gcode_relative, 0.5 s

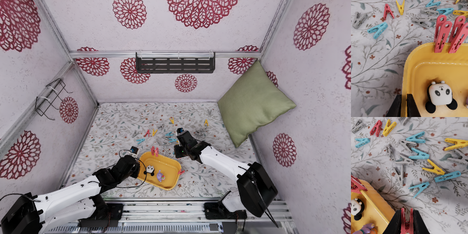R 282 -78 107, 44 36 -82, 32 -92 -23, 15. L 220 152 70, 65 -23 -72, -34 -94 0, 7. Camera -127 -61 883, 64 0 -77, -1 -100 0

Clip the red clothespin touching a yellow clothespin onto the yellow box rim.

T1 G91 G1 X-7.4 Y26.9 Z8.6 A5.1 B-14.2 C12.2 S10.1
T2 G91 G1 X0.0 Y0.0 Z0.0 A0.0 B0.0 C0.0 S2.1
